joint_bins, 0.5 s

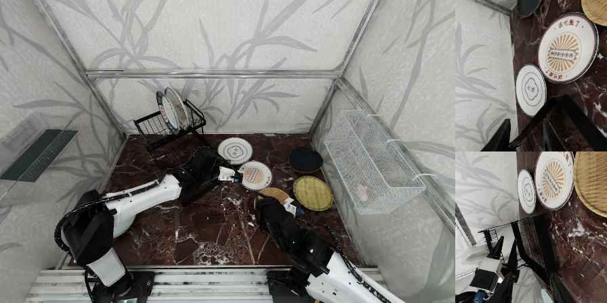R joints 47 38 31 -26 26 110, 227 -171 193, 85 25 -47, -47 -5 -88, 39. L joints -44 104 75 -4 -1 71, 385 -63 179, 62 -57 -54, -59 11 -80, 34. Camera -49 -60 795, 64 0 -77, 0 -100 0

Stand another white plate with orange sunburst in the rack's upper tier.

79 113 115 134 113 107 106 124 139 124 139 130 143 94
